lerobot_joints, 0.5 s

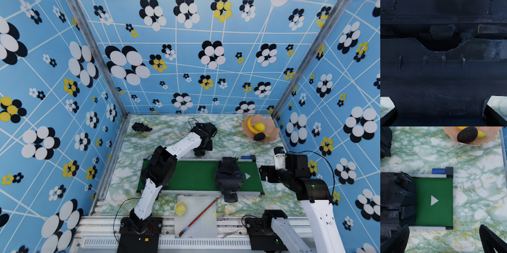R joints 0 43 56 -66 0 -1, 199 -304 220, 59 1 -81, 0 -100 0, 91. L joints -40 128 109 -52 -14 -37, 413 9 77, 37 -1 -93, -2 -100 0, 92. Camera -105 70 923, 62 0 -78, 1 -100 0
{"right_j1.pos": 0.4, "right_j2.pos": 43.1, "right_j3.pos": 55.5, "right_j4.pos": -66.4, "right_j5.pos": 0.1, "right_j6.pos": -0.5, "right_grip.pos": 98, "left_j1.pos": -39.9, "left_j2.pos": 127.8, "left_j3.pos": 108.6, "left_j4.pos": -52.3, "left_j5.pos": -13.8, "left_j6.pos": -36.6, "left_grip.pos": 99}

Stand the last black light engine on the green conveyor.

{"right_j1.pos": 0.4, "right_j2.pos": 43.1, "right_j3.pos": 55.5, "right_j4.pos": -66.4, "right_j5.pos": 0.1, "right_j6.pos": -0.5, "right_grip.pos": 100, "left_j1.pos": -39.9, "left_j2.pos": 127.8, "left_j3.pos": 108.7, "left_j4.pos": -52.8, "left_j5.pos": -14.2, "left_j6.pos": -36.6, "left_grip.pos": 56}
